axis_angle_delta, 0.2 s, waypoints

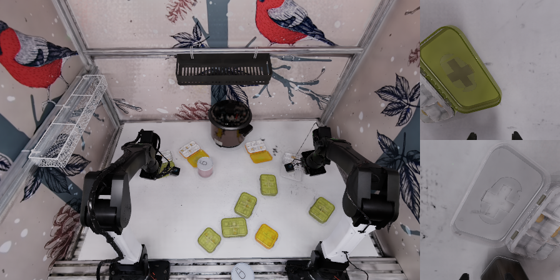R 378 -357 69, 25 -2 -97, 95 18 24, 25. L 367 300 69, 26 4 -97, -95 19 -24, 24. Camera -133 59 872, 65 0 -76, 0 -100 -1

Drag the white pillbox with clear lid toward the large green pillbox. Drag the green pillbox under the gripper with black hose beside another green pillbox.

right position: 0.4 0.0 -0.1; rotation: 0.76 -0.50 0.43 0.8; gripper: 2.4
left position: 0.0 -0.2 -0.7; rotation: -0.67 0.67 -0.34 1.7; gripper: 2.4
